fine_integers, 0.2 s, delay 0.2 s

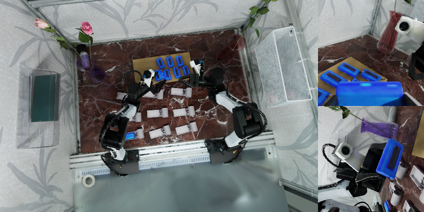R 383 -77 187, 21 97 -8, 18 -12 -98, 74. L 421 29 155, 52 -85 -11, -81 -53 27, 68. Camera 108 72 1103, 16 -2 -99, -11 -99 0
38309,-7704,18686,-16608,73,-3188,7422,42098,2931,15486,17523,-6885,13435,6786

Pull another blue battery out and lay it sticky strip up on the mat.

39409,-6753,20770,-16258,1966,-2729,7450,42300,612,20484,14195,-7873,15273,5538
